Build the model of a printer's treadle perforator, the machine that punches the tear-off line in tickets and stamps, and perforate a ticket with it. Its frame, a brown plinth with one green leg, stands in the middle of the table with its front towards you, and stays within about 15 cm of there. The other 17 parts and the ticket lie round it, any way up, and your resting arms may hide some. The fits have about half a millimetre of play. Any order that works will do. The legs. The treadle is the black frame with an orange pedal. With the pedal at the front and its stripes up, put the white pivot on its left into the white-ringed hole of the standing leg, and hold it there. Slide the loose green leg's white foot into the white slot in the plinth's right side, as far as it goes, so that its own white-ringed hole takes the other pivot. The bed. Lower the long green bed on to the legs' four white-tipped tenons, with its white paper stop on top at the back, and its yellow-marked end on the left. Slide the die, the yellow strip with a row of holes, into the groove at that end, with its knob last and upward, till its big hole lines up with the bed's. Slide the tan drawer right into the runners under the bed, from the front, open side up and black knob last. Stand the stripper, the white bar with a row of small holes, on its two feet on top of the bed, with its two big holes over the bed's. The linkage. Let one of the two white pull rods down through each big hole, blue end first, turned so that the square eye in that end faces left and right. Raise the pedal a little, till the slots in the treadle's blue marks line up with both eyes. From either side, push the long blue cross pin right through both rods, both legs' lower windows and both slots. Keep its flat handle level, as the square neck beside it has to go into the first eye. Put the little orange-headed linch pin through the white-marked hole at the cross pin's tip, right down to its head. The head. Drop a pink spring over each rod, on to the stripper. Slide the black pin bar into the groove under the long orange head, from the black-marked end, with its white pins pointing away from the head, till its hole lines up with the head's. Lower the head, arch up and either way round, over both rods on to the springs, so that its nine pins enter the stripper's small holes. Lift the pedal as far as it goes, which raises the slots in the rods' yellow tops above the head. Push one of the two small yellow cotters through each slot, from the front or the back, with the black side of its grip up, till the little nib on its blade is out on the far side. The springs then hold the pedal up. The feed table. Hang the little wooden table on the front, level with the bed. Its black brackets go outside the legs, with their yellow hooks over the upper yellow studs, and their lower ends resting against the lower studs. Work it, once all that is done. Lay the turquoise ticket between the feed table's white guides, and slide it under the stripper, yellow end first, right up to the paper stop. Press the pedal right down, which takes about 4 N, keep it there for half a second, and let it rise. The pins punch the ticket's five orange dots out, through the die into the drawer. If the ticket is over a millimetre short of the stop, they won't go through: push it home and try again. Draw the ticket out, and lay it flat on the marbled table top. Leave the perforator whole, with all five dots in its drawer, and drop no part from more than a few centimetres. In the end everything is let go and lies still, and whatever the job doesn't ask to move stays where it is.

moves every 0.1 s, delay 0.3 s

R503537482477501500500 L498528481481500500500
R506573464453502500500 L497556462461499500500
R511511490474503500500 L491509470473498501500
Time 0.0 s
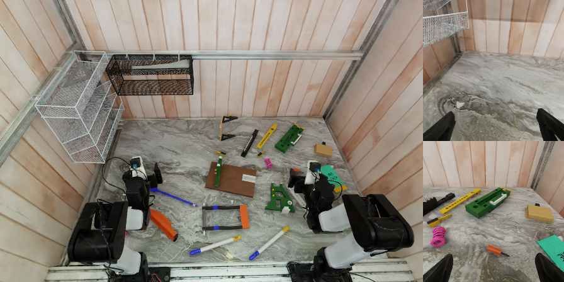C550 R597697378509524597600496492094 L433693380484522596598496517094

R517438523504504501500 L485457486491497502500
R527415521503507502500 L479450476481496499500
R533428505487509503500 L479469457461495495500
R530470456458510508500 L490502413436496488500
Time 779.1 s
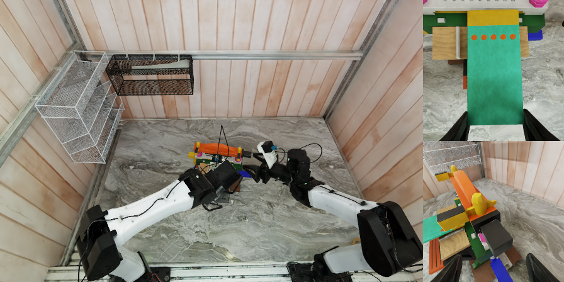C550 R537678375424530558563511577073 L507679346513587548598495483059

R495495503504499501500 L493502499499499503490
R495497502503499500500 L496501499
R495497502503499500500 L498501499
R496498502
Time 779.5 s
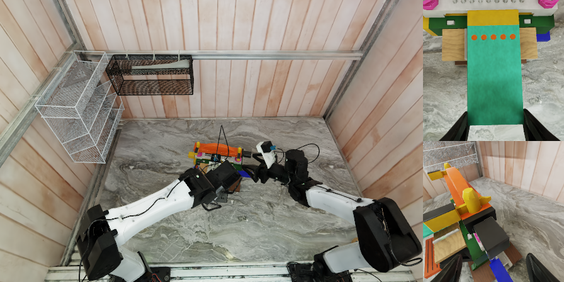C550 R537678376425530559564512575073 L504679347509586550599499484059

R498498502
R500497502
R500497501
R500497501
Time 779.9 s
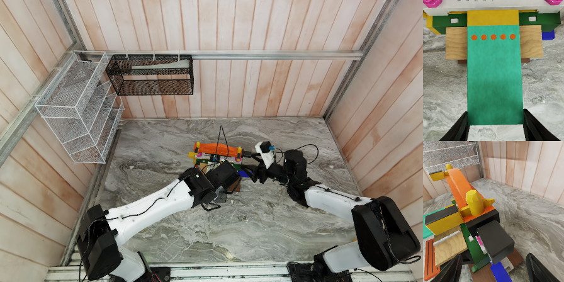C550 R535678376425529559564512576073 L503680347507587549599500485059

R500498501
R500498501
R500498501
R500497501
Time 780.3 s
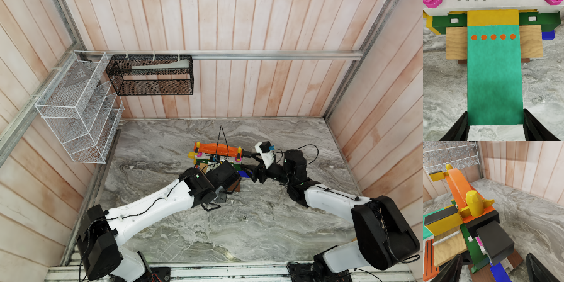C550 R535678376425529559564511576073 L503680347507587549599500485059

R500498501
hold
hold
hold
L501502500
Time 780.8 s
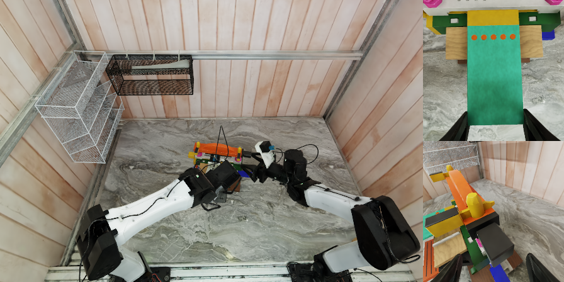C550 R535678376425529559564510576073 L503680347507587549599500485059

L501504500
L500507500
L501507501
L502504502
L503500502
L503499502
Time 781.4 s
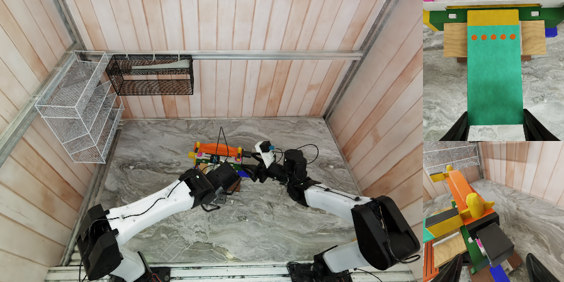C550 R535678376424528559564510576073 L503682346507587548599501484059

L502499501
L502499501
L502500501
hold
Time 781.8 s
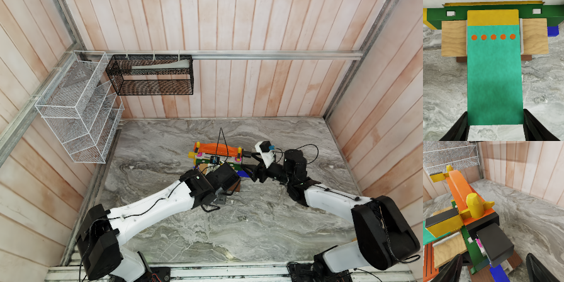C550 R535678376424528559564510576073 L503682346507587548599501484059

hold
hold
hold
hold
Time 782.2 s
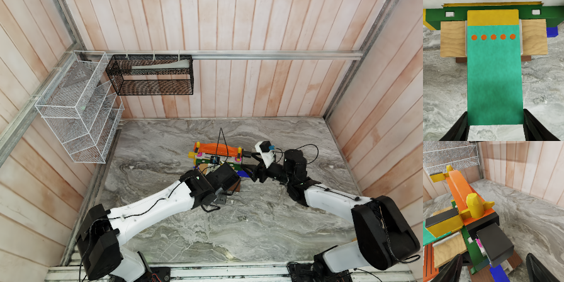C550 R535678376424528559564510576073 L503682346508587549599500484059

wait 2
L500501500
L500502500
L500503500
L501504500
L501504499
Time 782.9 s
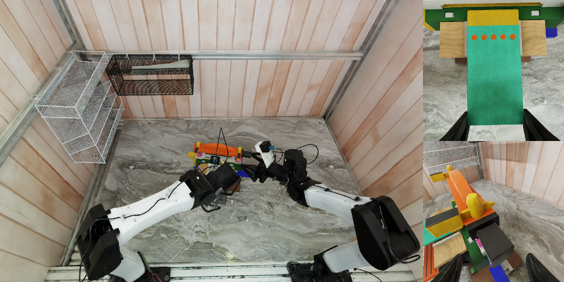C550 R535678376424528559564510576073 L504683347508587549599500484059

L501503499
hold
hold
hold
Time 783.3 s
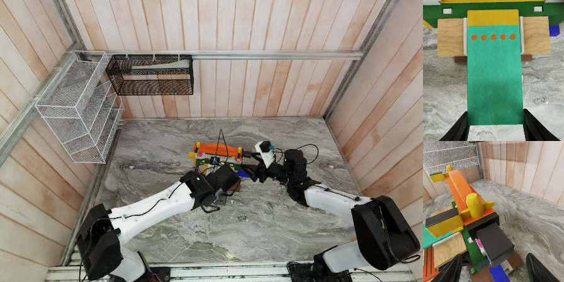C550 R535678376424528559564510576073 L503684346508587549599500484059

hold
L501500505500501500490
L503499511500502500490
L504499516
L506499522
L507499524
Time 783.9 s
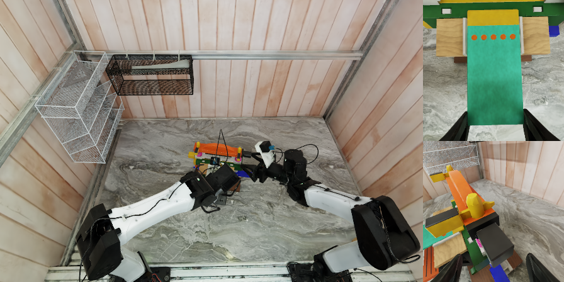C550 R535678376424528559564510576073 L504684347508587549599500484059

L507499523
L506499516
L505499514
L504499513500501501490
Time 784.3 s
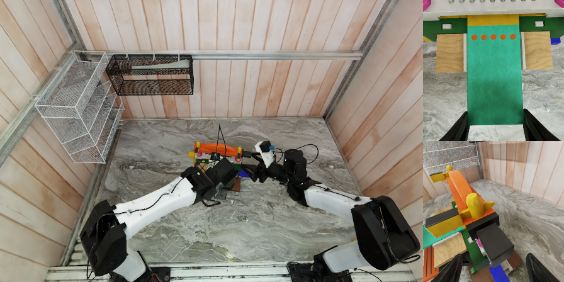C550 R535678376424528559564510576073 L504684352508587549599500484059

L505499514
L504499514
L504499513500500500490
L503499514
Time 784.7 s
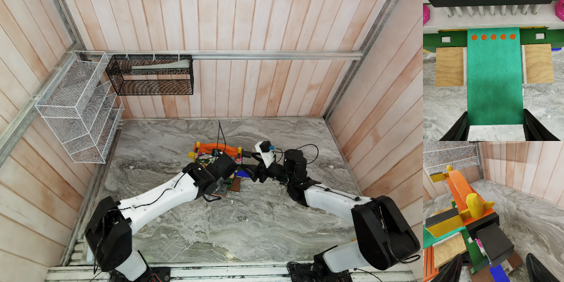C550 R535678376424528559564510576073 L505684356508587549599500483059

L503499513499499500490
L503499511
L502499508
L502499505
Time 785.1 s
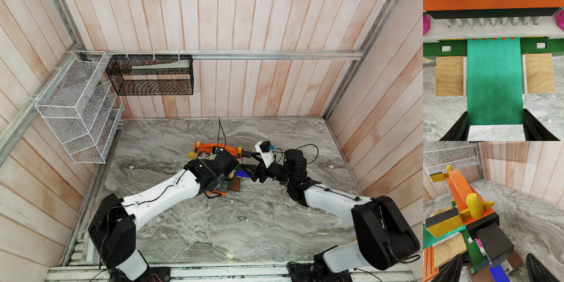C550 R535678376424528559564510576073 L505684359508587549599500484059

L501499504
L501499504
L501499503
L501499502
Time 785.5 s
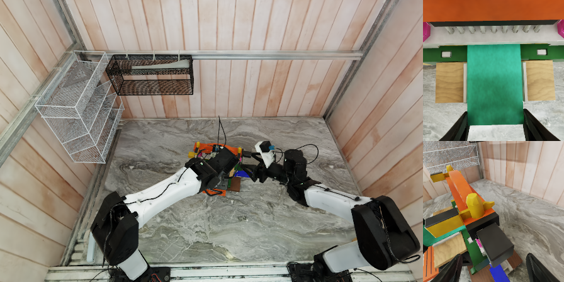C550 R535678376424528559564510576073 L506684360508587549599500485059

L501500502
L501500502
L501500502
L501500502
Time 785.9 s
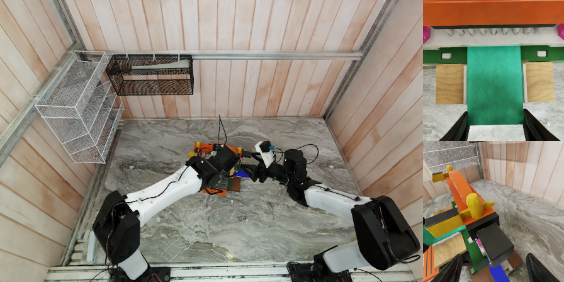C550 R535678376424528559564510576073 L506684360507587548599500485059

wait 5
R505504496505498493500
R511508492511496485500
R515515482514493478489
R519520474515492474489
R518528462516488470484
R515533454517484467489
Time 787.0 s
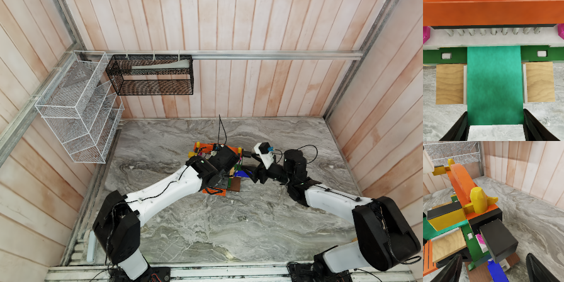C550 R536678375425531559562502578071 L506684360507587548599500485059

R505529450522479468480
R496524449526476470486
R483524451523473473480
R477525456520473475486
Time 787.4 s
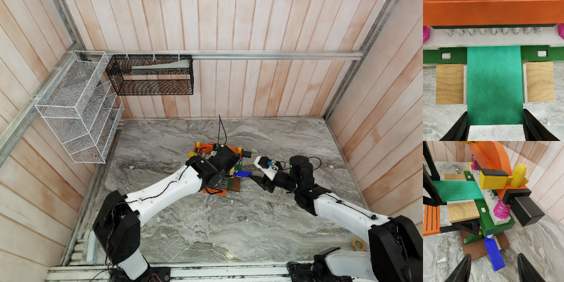C550 R541681366427539557549472582049 L506684360507587548599500485059

R474525468512478479483
R473524478506483483490
R476519490504488486490
R477512499506490489495
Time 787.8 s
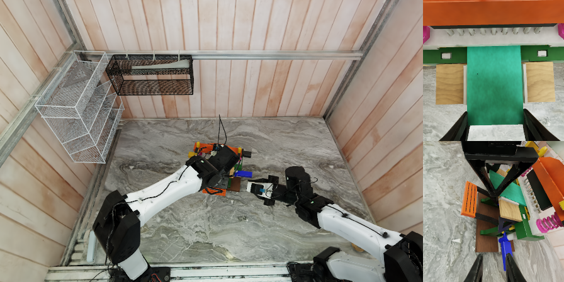C550 R534685352423544546516443581024 L506684360507587548599500484059

R481508502507492491495
R483508503507493492500
R485507504507494493500
R485506504506494493500
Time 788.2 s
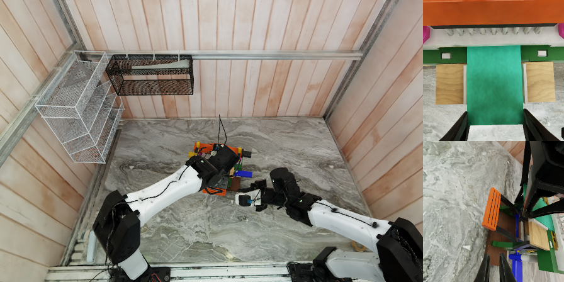C550 R526689348423552537496438578011 L506684360507587548599500484059

R485506505506495494500
R485506504505495495500
R486508504505496495500
R486507505505496495500
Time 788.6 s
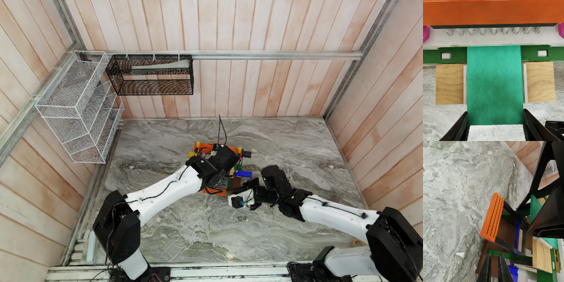C550 R521690350424554536487434574009 L506684360507587548599500484059

R484506506506496496491
R484505507506496496491
R489505505504497497500
R493502503503498498500
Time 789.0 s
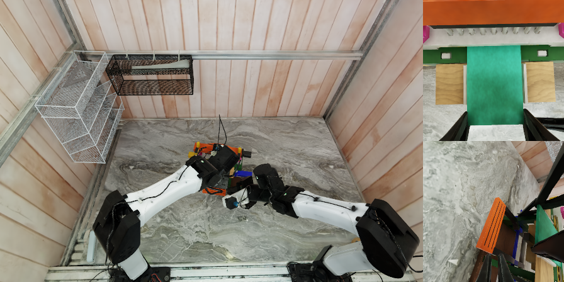C550 R516692351425557534480431570004 L506684360507587548599500484059

R497501501
R497502500
R498503499
R498503499
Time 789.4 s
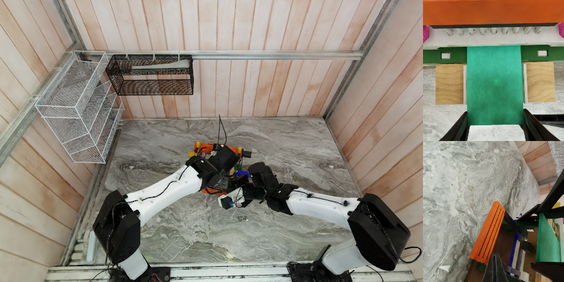C550 R513693353426558534476430567000 L506684360507588548599500484059

R498502500
R499501500
R499500501
hold
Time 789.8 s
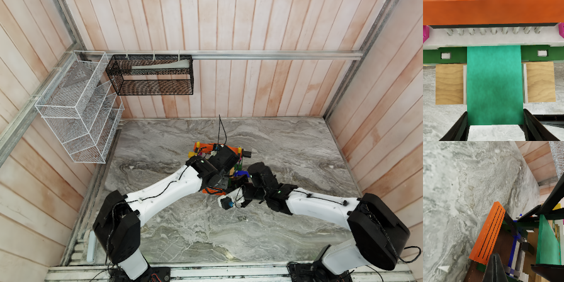C550 R513693352426558534475429566000 L506684360507588548599500484059

L501499501
hold
hold
R499508499
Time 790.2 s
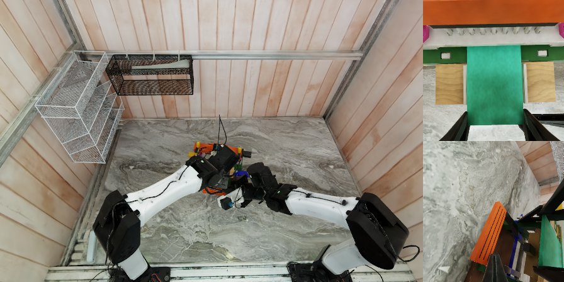C550 R513693353426558534475429566000 L506684360507588548599500484059

R499515499
R500522498
R503527496 L501499501
R504529494
R503528494
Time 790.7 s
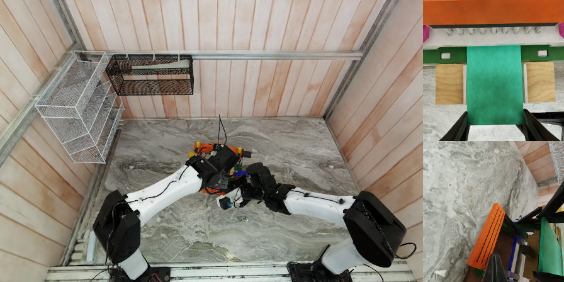C550 R512694353425557535476428565000 L506684360507588548599500484059

R504528495
R505528495
R506526494497501498500
R507524495497501498500
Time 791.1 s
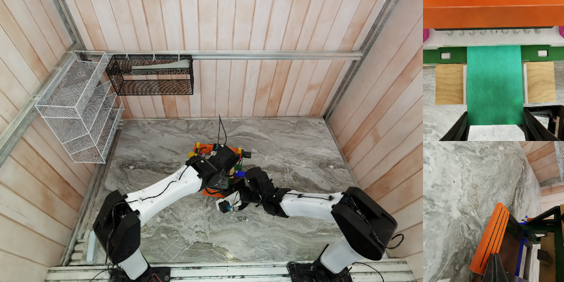C550 R511700353425556535476427564000 L506684360507588548599500484059

R508521495497501498500
R508521495497502498500
R509522494496502497500
R509523494496502497500
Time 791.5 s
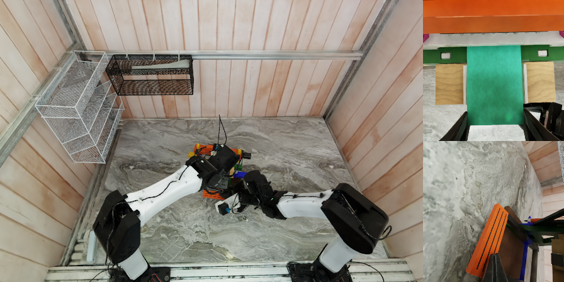C550 R511704353424555536477426564000 L506684360507588548599500484059

R509523494495501497500
R510522494495501497500
R510519493495501496500
R510517493495501496500
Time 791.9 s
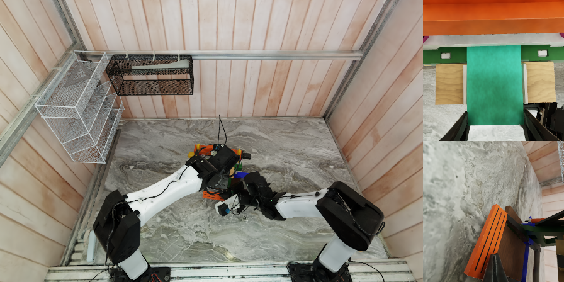C550 R510706354424554536478426563000 L506684360507588548599500484059

R510517493495501496500
R510517493495501496500
R510517493495501496500
R510517493495501496500
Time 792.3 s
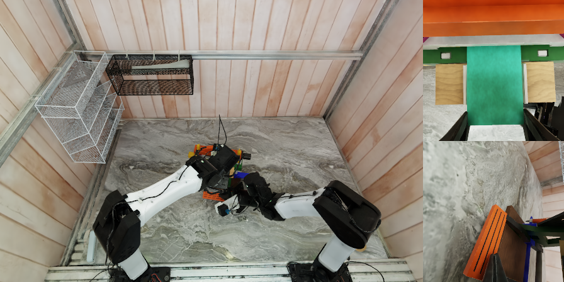C550 R510707354424553536478425563000 L506684360507588548599500484059

R508515493495501496500
R507514493495501496500
R507514493495501496500
R507514494495501496500
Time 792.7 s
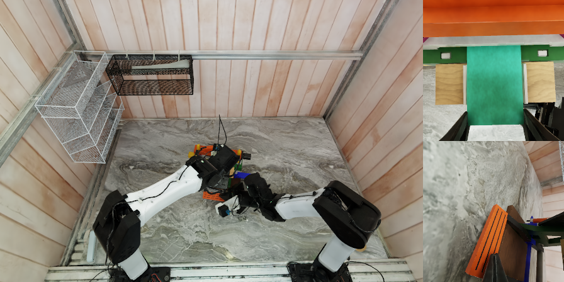C550 R511707353424553537478425563000 L506684360507588548599500484059

R507514494495501496500
R506513494495501496500
R506513494495500496500
R506512495496500496500
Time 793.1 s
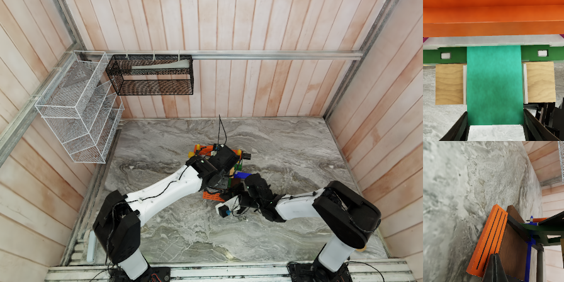C550 R511707353423553537479425563000 L506684360507588548599500484059

R506511495496500496500
R505511495496500496500
R505511495496500496500
R505511495496500496500
R505511495496500496500
R505511495496500496500
R505511495496500496500
R505511495496500496500
R505511495496500496500
R509507492494500494500
R512502489492500492500
R512494489492500492500
R508484494495500494500
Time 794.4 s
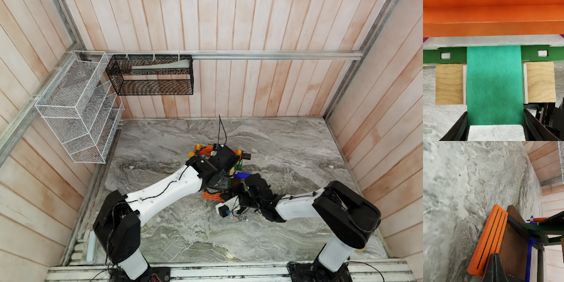C550 R511708353423553537479425563000 L506684360507588548599500484059

R504477500498500497500
R500468505
R494446514507500506500
R488424522514499513500
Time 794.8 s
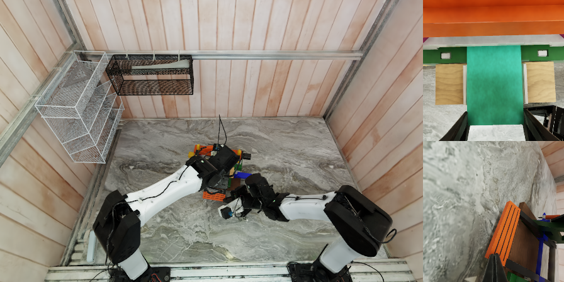C550 R516710348430565530471436571000 L506684360507588548599500484059

R490415523518499517500
R494416520520498518500
R495426517518498517514
R495435515516498515506
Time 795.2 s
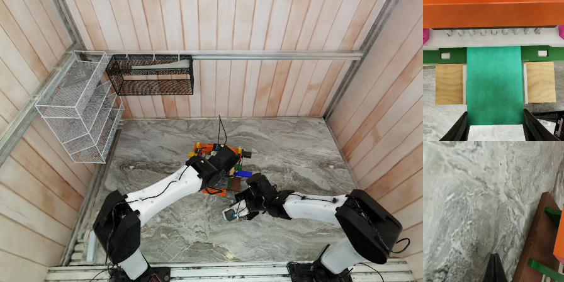C550 R522710344437574524467446578000 L506684360507587548599501484059

R495445514513499513500
R496449515512500513500
R500451516510502512507
R504451516508505512507
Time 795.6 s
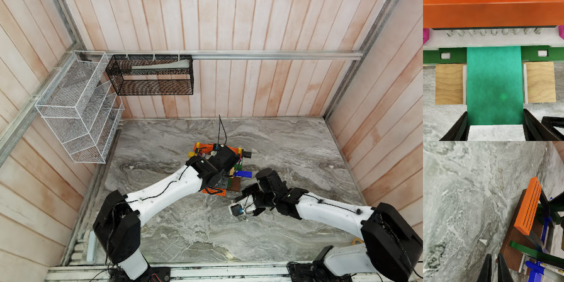C550 R526700345436571528471443577005 L506684360507587548599501484059

R511451517504511512511
R516450519500516512508
R524452519494525512512
R529454519489532512508
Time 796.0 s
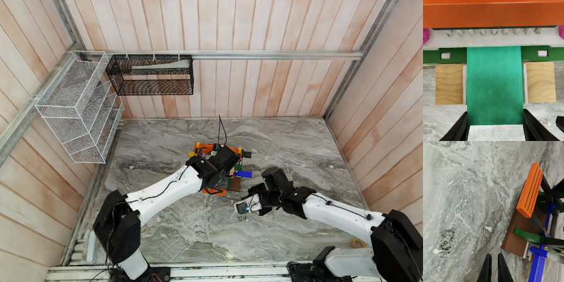C550 R533699345439574529475448581010 L506684360507587548599501484059

R534447526492537513514
R539442533495541513510
R542440536499543513515
R544440536502544512510
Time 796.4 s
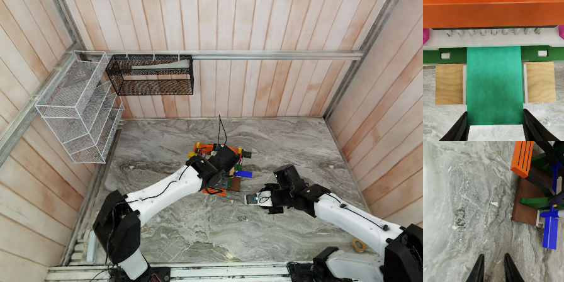C550 R545698344448581529500466594025 L506684360507587548599501484059

R545442531503544511514
R547443528504544511509
R548445523504544510513
R548446519505544509508
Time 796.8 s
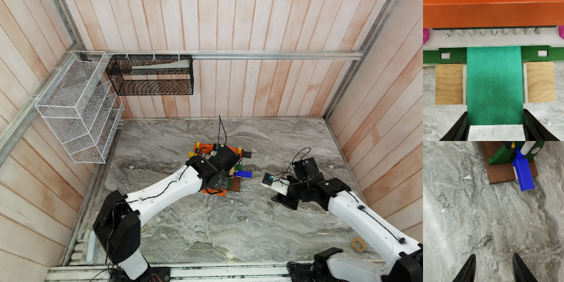C550 R562691348462585536544482588044 L506684360507587548599501484059

R548448513505544508512
R548449508506545507508
R548450503507545506513
R547450499508545505509
